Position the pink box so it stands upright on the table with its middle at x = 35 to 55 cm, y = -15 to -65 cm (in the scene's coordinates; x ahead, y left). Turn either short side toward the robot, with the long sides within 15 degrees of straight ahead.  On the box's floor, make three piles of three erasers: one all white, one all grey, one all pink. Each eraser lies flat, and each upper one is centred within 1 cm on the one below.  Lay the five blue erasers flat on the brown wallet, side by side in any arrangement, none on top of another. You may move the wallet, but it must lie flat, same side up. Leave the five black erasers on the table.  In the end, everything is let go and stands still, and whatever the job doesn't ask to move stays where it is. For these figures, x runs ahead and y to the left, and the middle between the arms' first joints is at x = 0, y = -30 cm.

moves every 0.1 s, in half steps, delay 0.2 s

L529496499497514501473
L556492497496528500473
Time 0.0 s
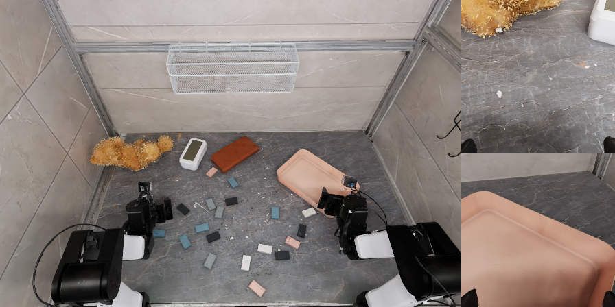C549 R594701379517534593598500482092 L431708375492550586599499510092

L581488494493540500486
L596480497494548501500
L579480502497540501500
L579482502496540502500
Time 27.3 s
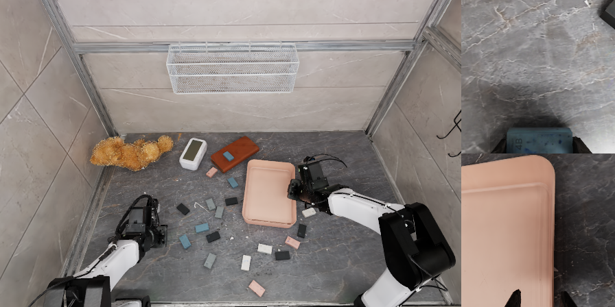C549 R557703383488577563597523490029 L437718348501587550600500499043

R508476472485502493515 L528448539503512499490
R500468474487502494508 L541468554497518501490
R498474473487502494500 L552480561494524501490
R497492467485502493500 L555478567497526501490
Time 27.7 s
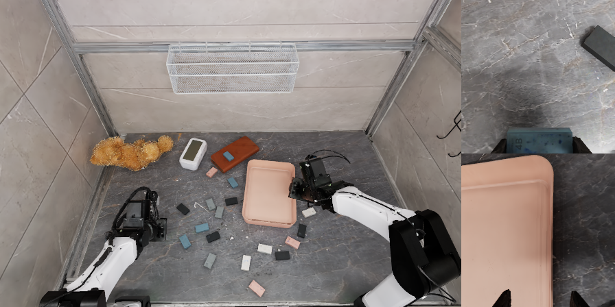C549 R557699380489579560597522489044 L439710352502585553600500496043

R495508459482502491500 L556472573502528501490
R491514454480504490500 L559472572503528499490
R487510454482504491500 L560474573501530498490
R495508464485504490500 L547478553501522498490
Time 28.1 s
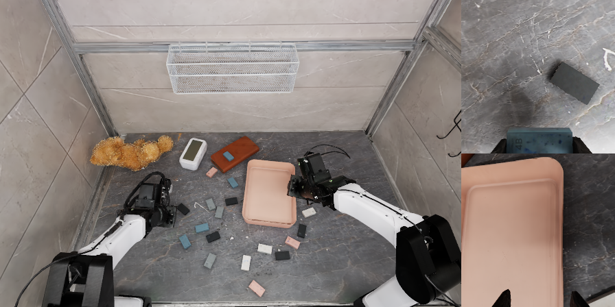C549 R555694377488581557597522490044 L446708363508586550599501483043

R495512459485506490500 L548480551501522498490
R491514454482506491500 L552480552498524499490
R482516446480506490500 L560478566498530499490
R490512456483506489500 L549480550498524499490
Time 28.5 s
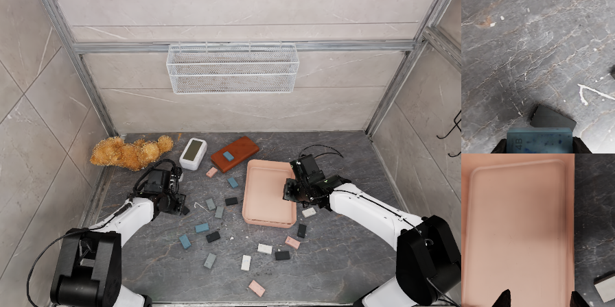C549 R550694373488584553597520490044 L453705373513586549596501473043

R490514456483506489500 L548482547498524499490
R490520451481506488500 L551482546497526498490
R483524444477506488500 L561482562497530498490
R491524454480506487500 L551484544497524498490
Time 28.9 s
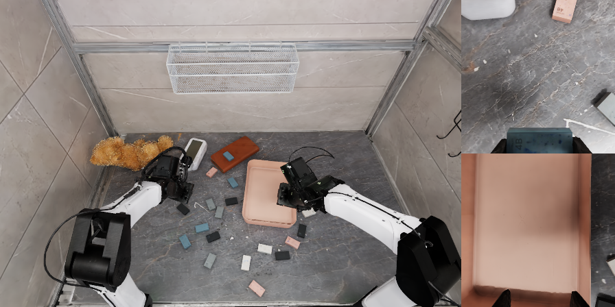C549 R545694366488587547598519489044 L461703384519586547592501461043

R494526454480508487500 L552486542496524500490
R493534451476508485500 L556486542494526499490
R487538442475506484500 L563482558496530500490
R494536454477506483500 L551488539496524500490
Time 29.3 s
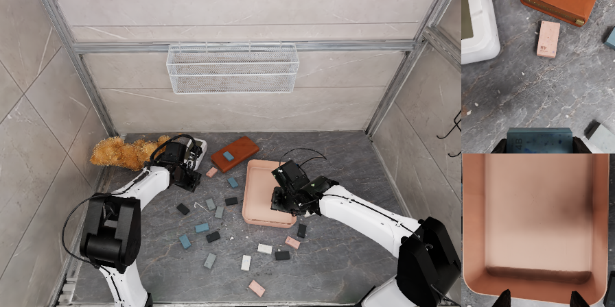C549 R540693361488589543597519488044 L467701393523586545588501452043

R495536452477506483500 L551492535494526499490
R493534451477506483500 L554496538493528500490
R485534441475506484500 L562494555493532500490
R495534452477506483500 L551500535493526500490
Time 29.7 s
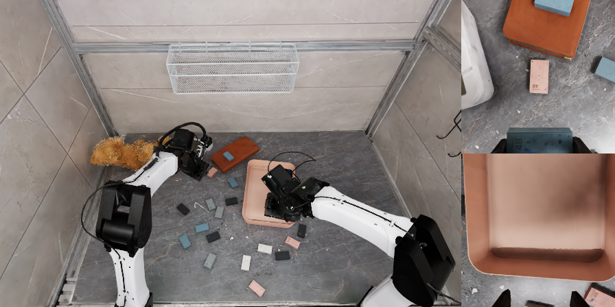C549 R535694355489592537598517487044 L473698403528586542582502442043

R492536448476506482500 L551508527491526499490
R488538440473506483500 L553514529488526500490
R483538437473504483500 L557514541491528499490
R478548430470504484500 L555522532491526499490
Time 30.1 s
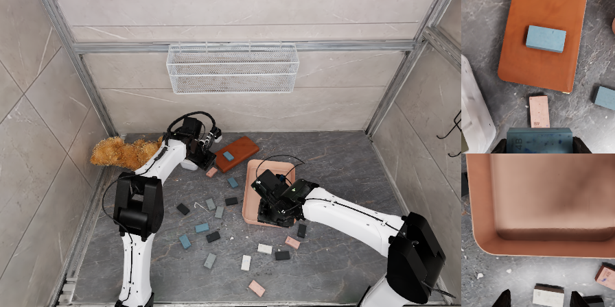C549 R530695349491595531598514485044 L480698413532586539574502433043

R477556424468506483500 L550528517488526500490
R490552437473506483500 L537520502488520500490
R487554435472506485500 L529528495488516500490
R487552438474506486500 L522538483488512500490
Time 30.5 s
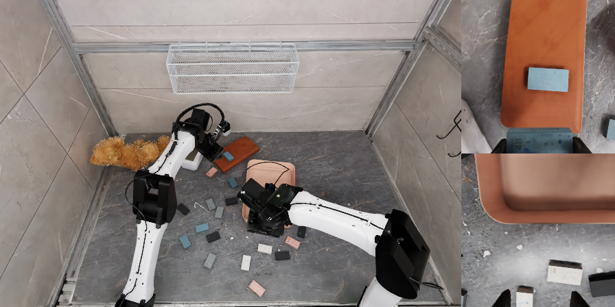C549 R522698341492597522598512485044 L487699423536586536567503426043

R490548444476506485500 L522534488491510499490
R491550443476504482500 L519536488492508497490
R497546448477506483500 L519534488495506497490
R498544454477506483500 L518530490495506497490
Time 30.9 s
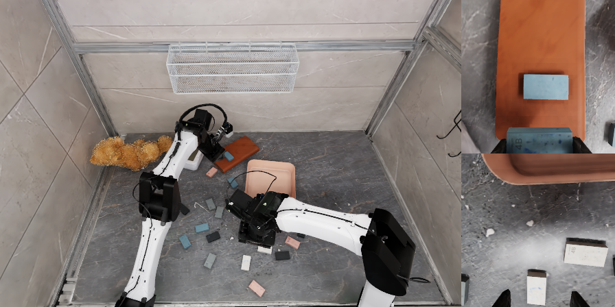C549 R516703334492599515598510483044 L488703424537587532564502423043

R504542455480504483500 L517528492497504498490
R509538463483504482500 L518508497500504496490
R514536466485504483500 L519510496500504496490
R515534469485502483500 L518510495500504496490
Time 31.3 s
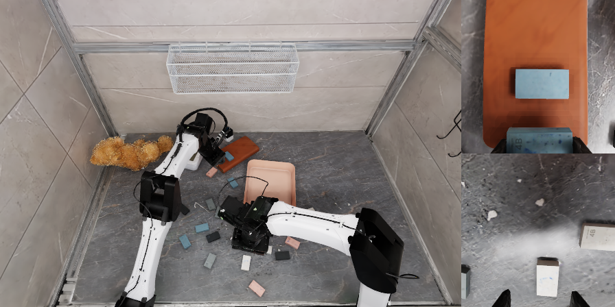C549 R512706329492599508598509482044 L488708423536588530563500423043

R516534470486502482500 L518506495500504496490
R515534469486502482500 L518498497500504496490
R516536467486502482500 L520492498503504495490
R519534470486502482500 L518494497503504495490
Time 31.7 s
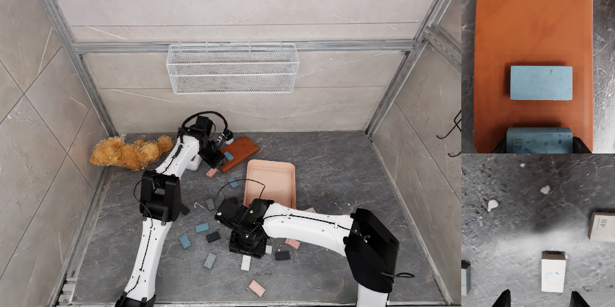C549 R510707327492600506598509481044 L488711423536589529563500423043

R522532476487502483500 L518494497503504495490
R524528480490502482500 L518488495500504496490
R528526482490500482500 L519484496500504496490
R527526484490500482500 L518482497500504496490
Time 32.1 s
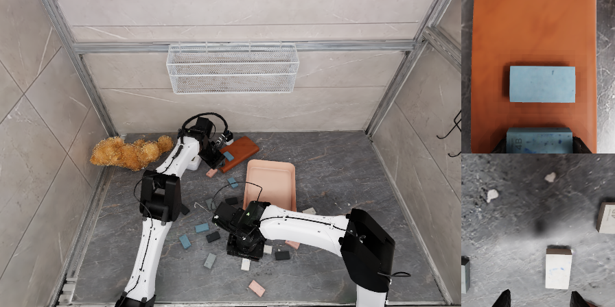C549 R509708326492600504598508480044 L488713423536589529563500423043

R527526484490500482500 L519484496500504496490
R524524484492500483500 L517486496
R519514488495500490500 L509496494
R511504493497500493500 L502496497
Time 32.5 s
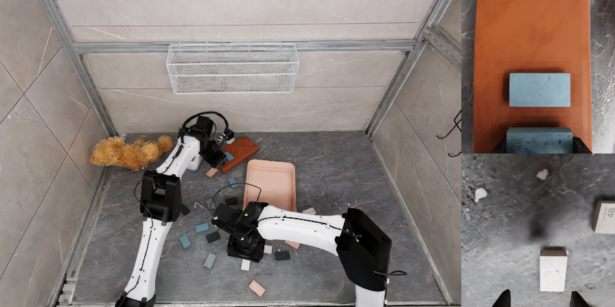C549 R510710325496600502598504480044 L490711423537588530562500422043

R507500497
hold
hold
hold
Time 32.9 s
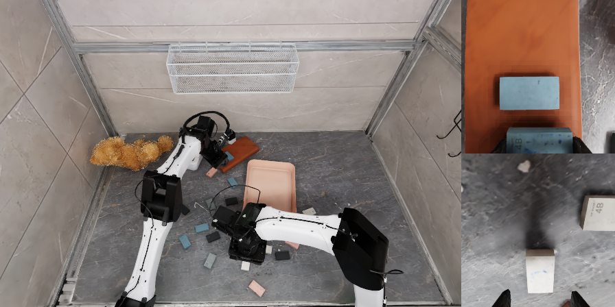C549 R512712323500600500598499480044 L491710422539588529562499421043

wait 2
R497512501
R496522500
R494528501
R496532500
R500526500
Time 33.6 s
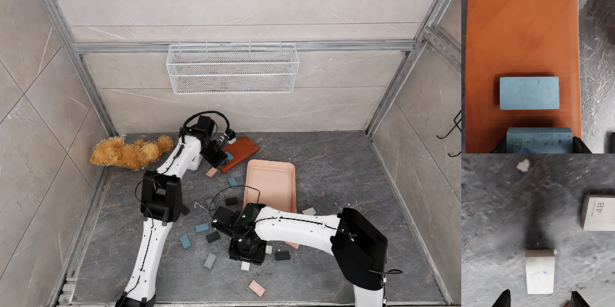C549 R512713323500600500598499480044 L491710422539588529562499421043

R501524498
R503524499
R503528499
R504530498
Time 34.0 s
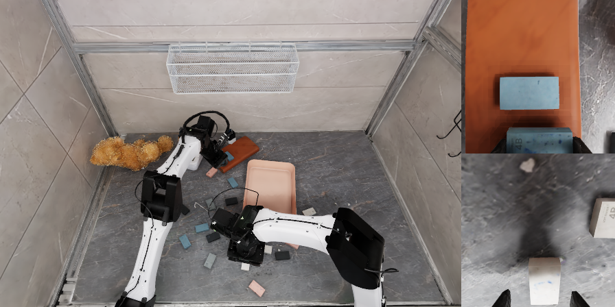C549 R511715323500600500598500480044 L491710422539588529562499421044

R503524499
R503518499
R501512498
R503512499
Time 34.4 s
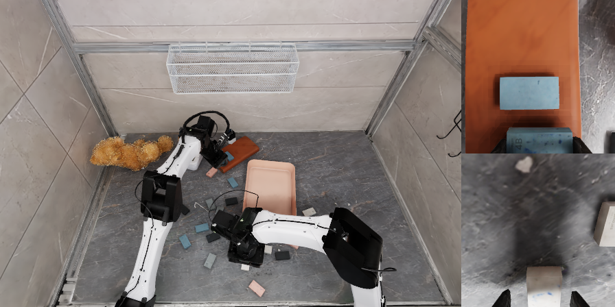C549 R511717323501600500598499480044 L491710422539588529562499421044

R504512498
R504512498
R504510498
R503506499
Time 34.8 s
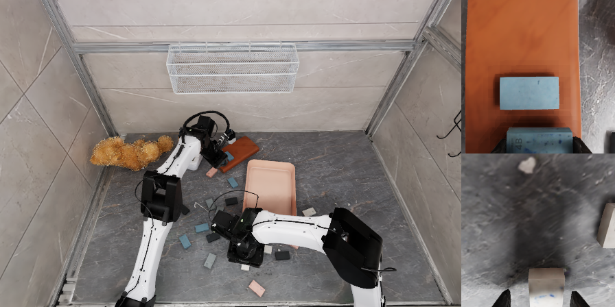C549 R511718323500600500598500480044 L491710422539588529562499421044

hold
hold
hold
hold
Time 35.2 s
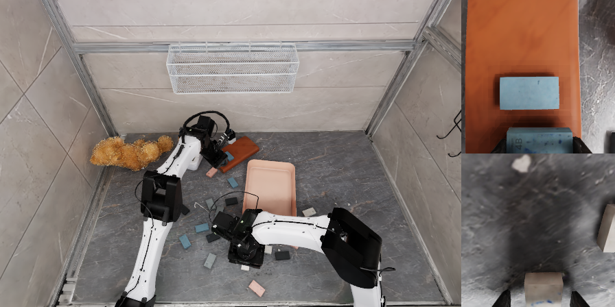C549 R512719323500600500598500480044 L491710422539588529562499421044

R500500500500498500466 L504506498
R500500500500498500466 L506510494497502498490
R500500500500498500482 L503510495497502498515
R500498500500498500488 L500510496497502498515
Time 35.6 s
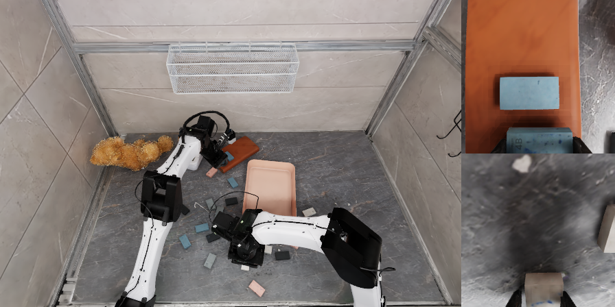C549 R512719323500600500598500480026 L491710422539588529562499421044

R496488502502498504488 L503510495497502498511
R492476505505498508488 L503510495
R493452503506498509490 L504488498501502498500
R493426503505498510490 L504466500507502497500
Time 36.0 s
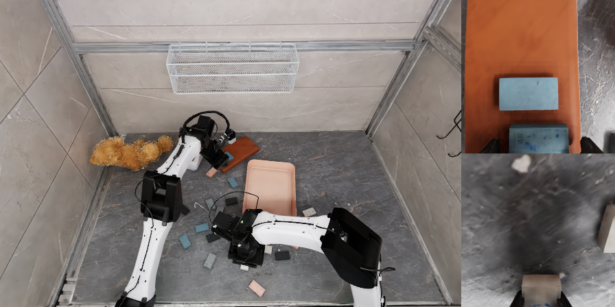C549 R512719323500600500598500480023 L491710422539588529561498421057

R503418518506506509490 L501436498508500495500
R508416536505514508490 L498408496509500496500
R511434535504514505490 L498402496509500496500
R523438550502522504490 L500404488509498496500
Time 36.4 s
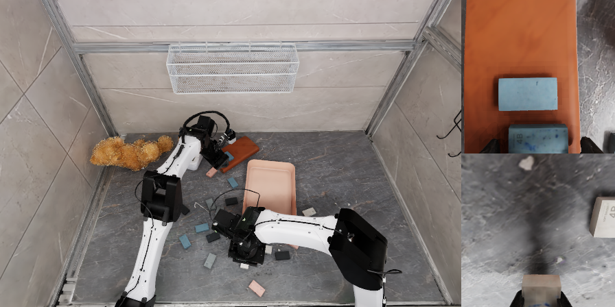C549 R511714323498600501598502480023 L491710422539588528561498421057

R532434558502526501490 L500422477506494499500
R535422569503532502490 L497438467502492501500
R537428577503536502490 L495452459500484504488
R545442575502538501490 L497462448497480508488
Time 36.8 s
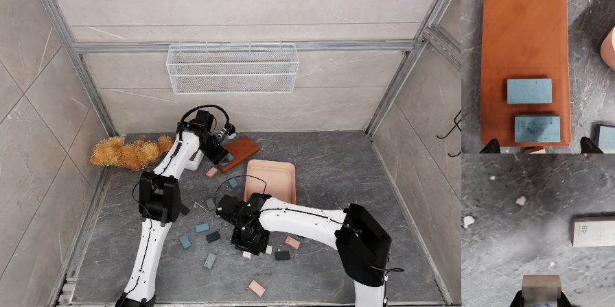C549 R514707331498600501595502470023 L491702421540587530562499421057

R544458565501534498490 L499466452497478508493
R545474568499536497490 L499462450500474507500
R544484573498538496490 L494464446501468510500
R542492572498536496490 L490468444501468510500
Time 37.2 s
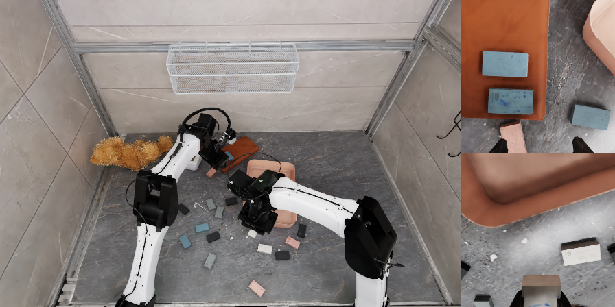C549 R520699344497600503587504452023 L491701411534590527567497426045

R545494575498538496490 L492466445501466510500
R543492574498538496490 L490468444499464509500
R540492572499536497490 L487472445499466509500
R543496574499538497490 L487474442496464510500
